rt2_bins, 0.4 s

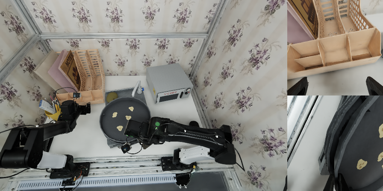R 105 -86 182, 34 19 -92, 78 49 39, 5. L 385 291 106, 89 1 -45, -4 -99 -10, 88. Camera -151 -71 844, 62 -6 -78, -7 -100 2

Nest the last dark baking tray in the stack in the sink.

0 128 128 126 128 129 128 255 128 128 128 128 128 128 0
